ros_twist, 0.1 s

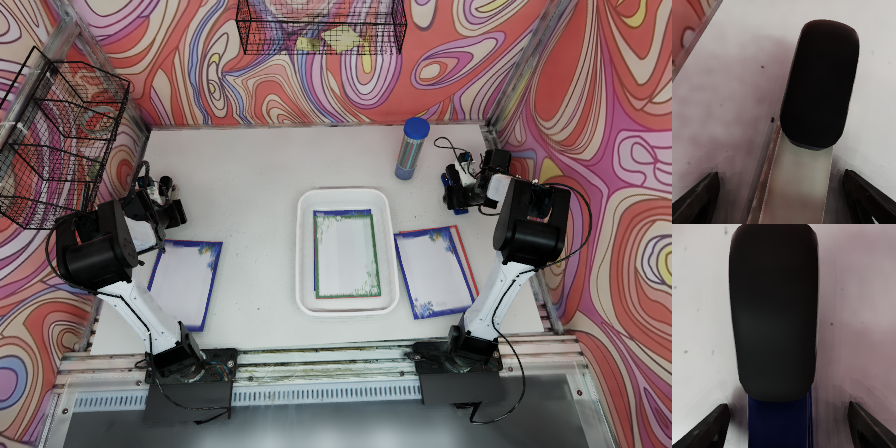R 446 -399 14, 48 9 -87, 17 -99 -1, 79. L 427 452 13, 74 18 -64, 23 -97 0, 80. Camera -128 -10 900, 49 -3 -87, -3 -100 1

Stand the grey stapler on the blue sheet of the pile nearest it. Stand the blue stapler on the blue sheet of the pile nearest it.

right_twist: {linear: {x: 0.000, y: 0.000, z: 0.000}, angular: {x: 0.00, y: 0.00, z: 0.00}}
right_gripper: {position: 0.080}
left_twist: {linear: {x: 0.000, y: 0.000, z: 0.000}, angular: {x: 0.00, y: 0.00, z: 0.00}}
left_gripper: {position: 0.080}
